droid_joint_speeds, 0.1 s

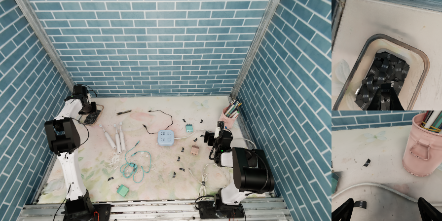R joints -7 90 21 41 -1 1, 377 -348 62, 88 -10 -47, -12 -99 -1, 92. L joints 11 136 117 -43 -2 -1, 562 413 68, 46 12 -88, 21 -98 -2, 14. Camera -133 -47 881, 65 -2 -76, -3 -100 0

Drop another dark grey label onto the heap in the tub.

[0.00, 0.00, 0.00, 0.00, 0.00, 0.00, 0.00, -0.01, 0.00, -0.04, 0.03, -0.02, -0.03, 1.00]
